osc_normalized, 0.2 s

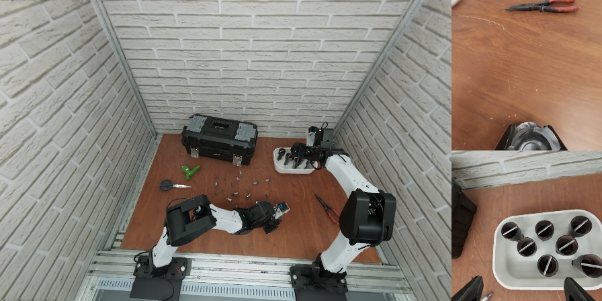R 495 -287 188, 68 14 -72, -2 -98 -20, 80. L 213 -173 47, 33 -74 -59, -91 -41 0, 24. Camera -93 37 870, 64 5 -77, 6 -100 -1

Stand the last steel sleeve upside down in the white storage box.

[-0.077, 0.125, 0.019, 0.220, 0.014, -0.040, -0.72, 0.007, 0.036, 0.102, -0.012, 0.062, 0.048, 1.00]
